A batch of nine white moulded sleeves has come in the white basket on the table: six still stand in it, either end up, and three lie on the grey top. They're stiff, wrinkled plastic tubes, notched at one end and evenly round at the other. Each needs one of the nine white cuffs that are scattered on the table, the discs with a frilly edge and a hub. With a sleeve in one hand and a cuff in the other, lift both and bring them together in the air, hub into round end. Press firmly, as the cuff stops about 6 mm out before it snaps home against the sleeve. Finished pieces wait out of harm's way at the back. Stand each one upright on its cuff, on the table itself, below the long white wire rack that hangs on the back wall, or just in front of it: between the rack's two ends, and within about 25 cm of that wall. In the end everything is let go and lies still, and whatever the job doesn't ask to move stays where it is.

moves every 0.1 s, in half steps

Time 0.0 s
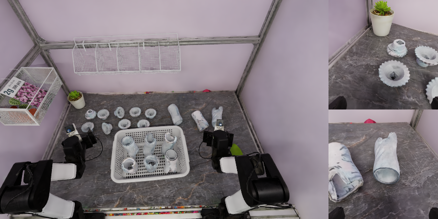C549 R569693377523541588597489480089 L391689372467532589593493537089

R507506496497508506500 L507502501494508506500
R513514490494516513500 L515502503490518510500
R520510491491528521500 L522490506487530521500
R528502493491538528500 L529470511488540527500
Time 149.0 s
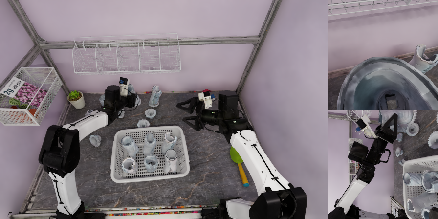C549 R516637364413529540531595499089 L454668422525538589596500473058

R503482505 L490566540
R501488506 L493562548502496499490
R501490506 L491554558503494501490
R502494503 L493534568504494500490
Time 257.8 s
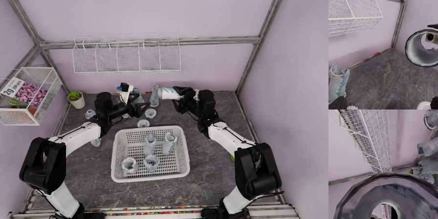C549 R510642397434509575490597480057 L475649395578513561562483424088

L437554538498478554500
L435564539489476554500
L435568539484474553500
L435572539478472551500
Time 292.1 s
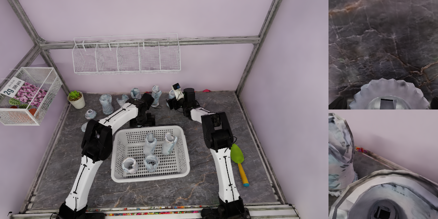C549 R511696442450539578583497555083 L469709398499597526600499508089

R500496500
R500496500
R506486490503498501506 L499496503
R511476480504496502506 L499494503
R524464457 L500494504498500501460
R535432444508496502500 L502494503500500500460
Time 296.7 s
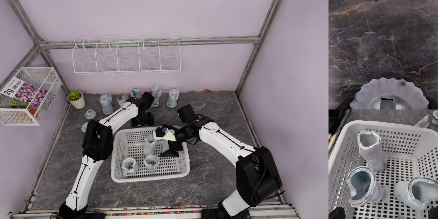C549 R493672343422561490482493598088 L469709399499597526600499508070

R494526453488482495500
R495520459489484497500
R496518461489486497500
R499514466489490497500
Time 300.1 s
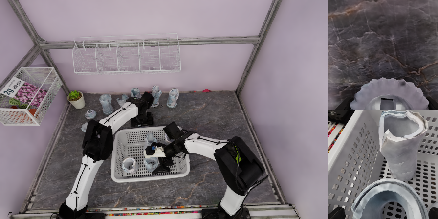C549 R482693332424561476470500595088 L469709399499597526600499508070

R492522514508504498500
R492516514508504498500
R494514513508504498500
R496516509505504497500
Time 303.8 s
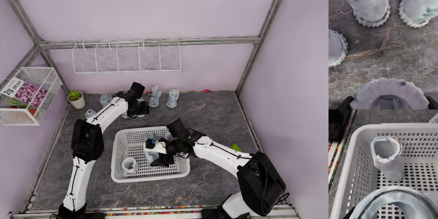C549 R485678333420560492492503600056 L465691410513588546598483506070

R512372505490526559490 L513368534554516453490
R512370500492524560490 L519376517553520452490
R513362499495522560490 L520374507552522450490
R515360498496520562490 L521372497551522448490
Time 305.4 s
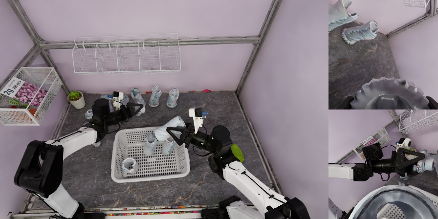C549 R505639350410493543530560574056 L469660388578522559544414474070

R511414524487490546490 L516406411500516440490
R505420534490490543490 L518404410500516440490
R501422543491490542490 L518404407500516440490
R492430551495488535490 L520408406502516443490
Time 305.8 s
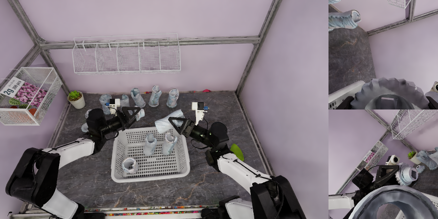C549 R506640360413488548520580557056 L470655378582506557520404481070

R487440551499488531490 L519414409503516445490
R485440534507486524490 L512420424507514455490
R488442519513486515490 L509424426507512455490
R490440506519488510490 L507428427505510456490
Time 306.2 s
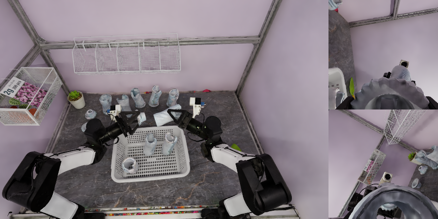C549 R504643370415487551513589545056 L473651369584492553500401486070

R490440499525488507490 L503432429505508460490
R491442492526488506490 L508438440503506461490
R492440486528488505490 L510444453503504464490
R494436481530488504490 L512454461500504468490
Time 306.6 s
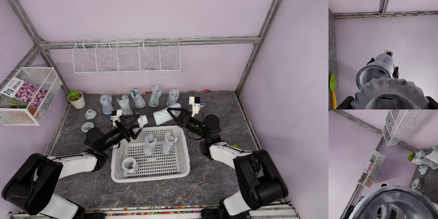C549 R504644372415487551512590542056 L476647362583481552484402490070

R493432479531488503490 L506464469502504476490
R493432479531488503490 L504478479503504485490
R493434479531488503490 L505490484502504492490
R494442478529488502490 L509496483502506495490
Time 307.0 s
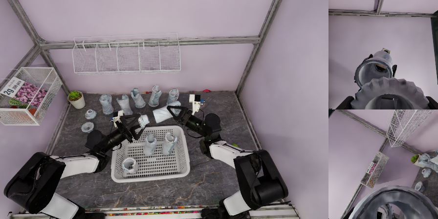C549 R503640372415483549510588547056 L477646361582477552478403492070

R497460479523490501490 L512498481502506496490
R497476483515492498490 L511496482502506496490
R498486488509496500490 L506490483505504497490
R498490492 L502486483507504496490
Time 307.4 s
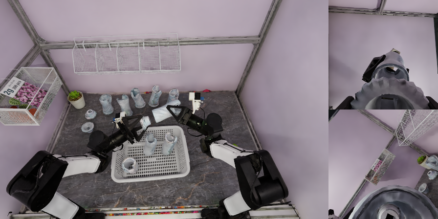C549 R503636370413479544508583555056 L479648361583478552478403495070

R500494496 L500484484507502496490
L500484484507504496490
L500484484507504496490
R499504503 L500484484507504496490
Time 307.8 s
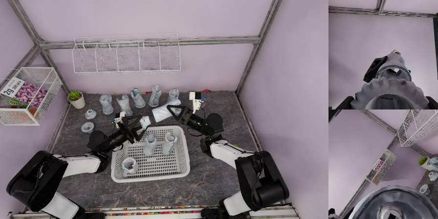C549 R503635370413478544508583556055 L479647361583478552477403494070

R499506503 L500486484507504496490
R501506502 L501490486506504499490
R502504503 L500494488
R502504503 L501494493
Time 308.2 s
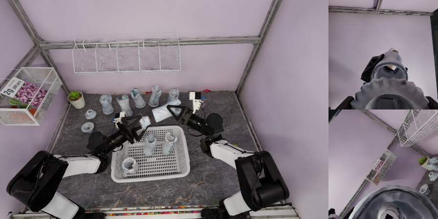C549 R503635370413478544508583556055 L479646360583476551476403493070

R501504502 L500496496
R499506503 L500494496
R499504503 L501494497
R502504503 L499496498
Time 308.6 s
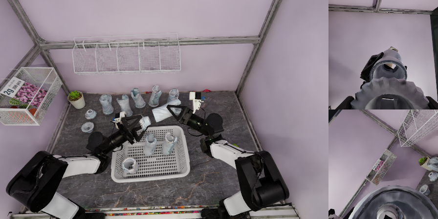C549 R503635370413478544508583556055 L479646360583475550476403492070

R502504503
R501504502
R498504501
hold
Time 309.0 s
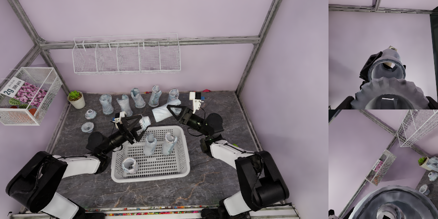C549 R503635370413479545508583555055 L479646359583475550476403492070

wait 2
L500512509493496508490
L503524517487492514490
L503524517487492514490
L507514521488490516490
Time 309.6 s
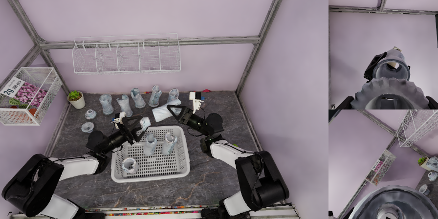C549 R503635370413479545508583555055 L479648360584481551481402495070

L510502526491490517490
L516482523499490510490
L518470520504492502490
L518482515
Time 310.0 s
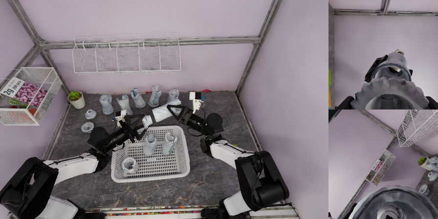C549 R503635370413479545508583555055 L481645361583484553485401495070

L515488514500498500490
L507492517
L504494516
L503498514
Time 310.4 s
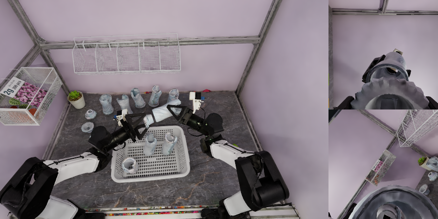C549 R503635370413479545508583555055 L482644361583484553485401494070

L503500514
L503500514
L503498514
L502500512
L501506511
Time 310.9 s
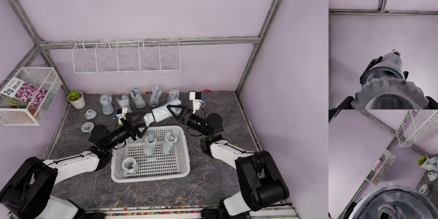C549 R503635370413479545508583555055 L483643362583483553484401493070

L499510507
L500508504
hold
hold
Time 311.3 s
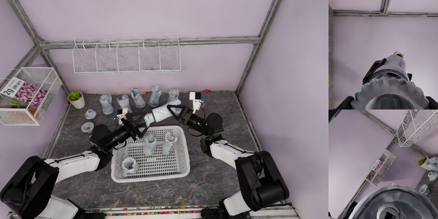C549 R503635370413479545508583555055 L483644363583485554485401495070

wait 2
L502498503500498500490
L504498507
L507498508
L509498504
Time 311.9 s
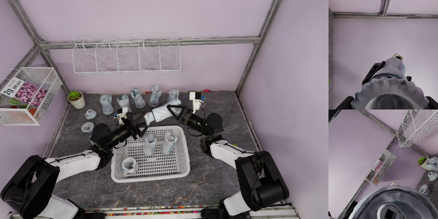C549 R503635370413479545508583555055 L483644364582484555485401494070

L513500502
L517498502
L520498503
L521498504
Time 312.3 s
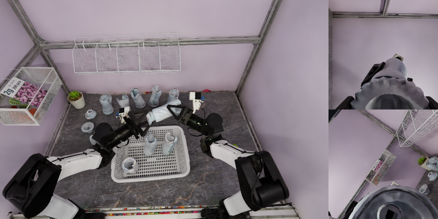C549 R503636370413479545508583555055 L485643364582485555485401494070

L525498504
L528496505500504500490
L529494507501508502490
R498502497 L527492508501510502490
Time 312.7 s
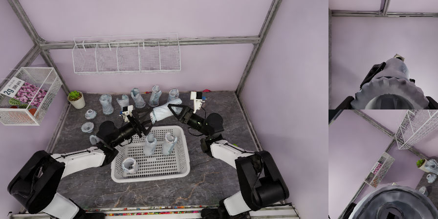C549 R504635371415478548509583554055 L488643366583485554485401495070

R496502493 L527490503501512502490
R491502489499494498490 L528484505503512501490
R487502485501490497490 L531478506505512502490
R483502482501488497490 L526478501506512499490
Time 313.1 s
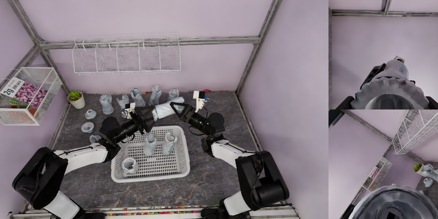C549 R507635374417478552511583554055 L491642369584486553486401495070

R478504478501486497490 L522480494506510499490
R474506474500484496490 L517482490506510499490
R474506474500484496490 L516482488506508499490
R474506474500484496490 L516482488505508497490
R474506474500484496490 L516482488505508497490
R474506474500484496490 L516482488505508497490
R474506474500482496490 L516482488505508497490
R474506474500482496490 L516482488505508497490
R474506474500484496490 L516482488505508497490
R474506474500482496490 L516482488505508497490
R474506474500482496490 L516482488505508497490
R474506474500482496490 L516482488505508497490
R471506473500484496490 L514484488507514496490
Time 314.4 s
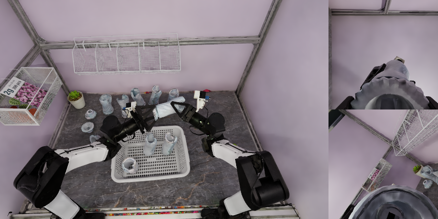C549 R507635374418477552511583554055 L491642370584486552487401495070

R471506473500484496490 L511486487507518496490
R468506472500484496490 L512490489504516500490
R466508473500484496490 L512496489498510505490
R469506474501486497490 L515488487501512506490
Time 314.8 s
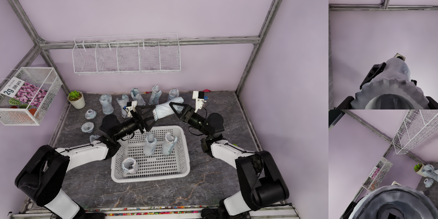C549 R506635373417478551511583554055 L491642369587486548487401495070

R476506477501486497490 L513482483501516506490
R474506474501484497490 L510474485505518502490
R473506472500484496490 L507468484510520494490
R473508472502482495490 L506470485510514490490
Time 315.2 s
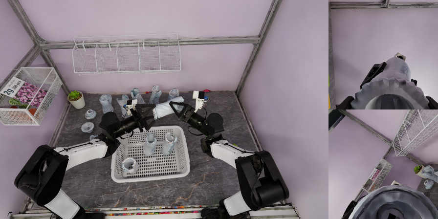C549 R506635374418477553511584554055 L491642370588487545488401495070

R474510474502482495490 L506472490512510484490
R475510473502482495490 L508478491508506486490
R475510473499482494490 L508486491505502488490
R474510471497480495490 L507492489501500490490
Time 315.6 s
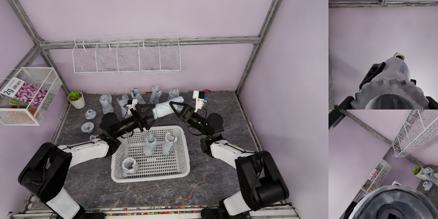C549 R506634374419476553512582555055 L491642370588484544486401493070

R473512472497480495490 L509494488501500493490
R473512472495480496490 L511488487500502496490
R475512473495480496490 L515484487500504500490
R475510473495480496490 L517484486
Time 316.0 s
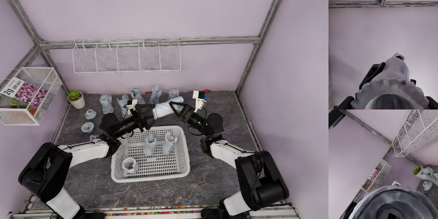C549 R506635374418477553512583555055 L491642370588484545486401493070

R475510473495480496490 L517484486
R475510473498480497490 L517482486
R475508473498480497490 L517480486
R474508471498480497490 L517480486
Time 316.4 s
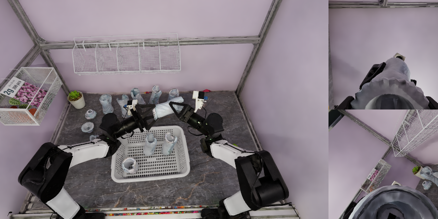C549 R506635374418477553512583554055 L491642371588485545486401494070

R476506470498480497490 L517478486
R476506470498480497490 L516478484
R476506470498480497490 L516478484502506499490
R476504470498480497490 L516478484
R476506470498480497490 L516478484503506498490
R476506470498480497490 L516478484503506498490
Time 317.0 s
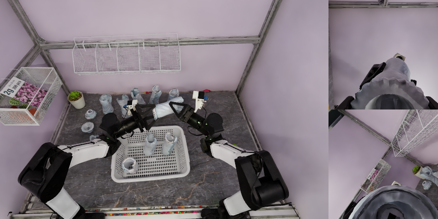C549 R506635374418477553512583554055 L491642371588485545486401494070

R476504470498480497490 L516478484503506498490
R476506470498480497490 L516478484503506498490
R476506470498480497490 L516478484503506498490
R476506470498480497490 L492488474502492495505
R476506470498480497490 L468498463498480492500
R476506470498482497490 L473500460499484494520
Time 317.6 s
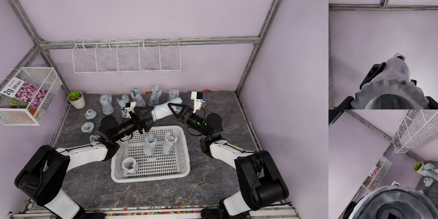C549 R503636371415479548510583555055 L489643368586485549486401494073

R485502478499488498490 L487498468500494496520
R504500500 L486496476502502496513
R532494532499520503490 L473500469503506498500
R540490551501528502490 L450510457506506503500
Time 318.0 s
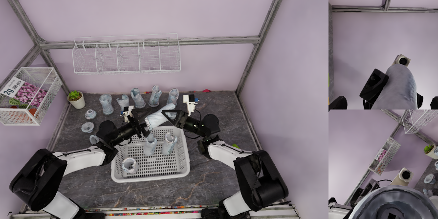C549 R498638365409482536505584554055 L487645365585486550486401495088

R536490555502530499490 L431510452513506506500
R531488554503528498490 L428506449516506507500
R525478569512536493490 L428512454521504513500
R523466586521542488490 L429520455525504520500
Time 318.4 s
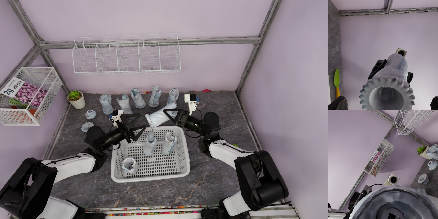C549 R499639368409485540510584554055 L475648361585488551492401491088

R520464592524546486490 L433522460525504525500
R515468600525550483490 L432526461527502528500
R511478604523552480490 L430532462527502531500
R510482598521550481490 L436538465523502528500
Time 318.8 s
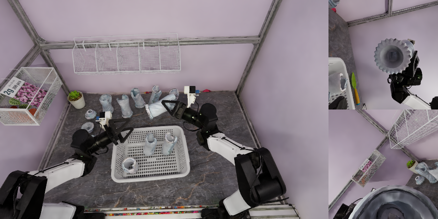C549 R498635378414487549523576560055 L462651359584491553505403477088

R506478600525550479490 L435544470521500529500
R506478600526552476490 L436548472520498532500
R508478592523548480490 L447542475519500529500
R505486594522550474490 L447540479520498532500
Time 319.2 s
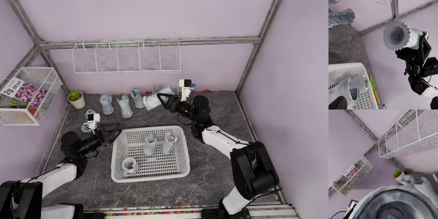C549 R495633387419491558538567564055 L451655358582497557520408467088

R502494598522550469490 L445544485521496537500
R495502604519552461490 L435550486523494540500
R495512604518552455490 L434552485525494541500
R494522600516550452490 L437554483525494544500
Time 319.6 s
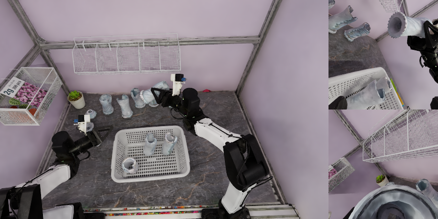C549 R489635397426499567555555563055 L439660360577505564540418459088

R494528595515548450490 L440554479525496544500
R491542586512540447490 L443556480523496544500
R490552575508534445490 L444558481519496546500
R489562566504526442490 L448556481518496547500
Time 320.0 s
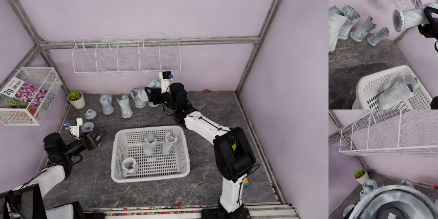C549 R481642406432513572571538559055 L428667360569514571560434454088

R491568560501522442490 L450552480516496548500
R489572554501518442490 L450540480519496549500
R488574548501514442490 L450534480521496550500
R487578537501506442490 L448536481520496551500
